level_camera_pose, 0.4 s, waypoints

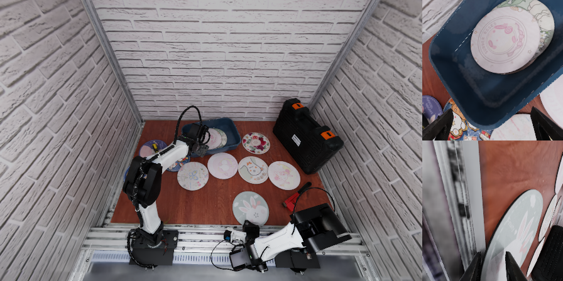R 176 876 190, 0 69 72, 1 -72 69, 28. L -76 757 573, 4 79 61, 85 30 -44, 90. Camera 886, 1 78 63, 100 -1 0
R544719297500569572501428569028 L481689393504579561585530456090

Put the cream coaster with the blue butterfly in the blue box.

R553719298504568573500427568015 L475708388498582558600497507090
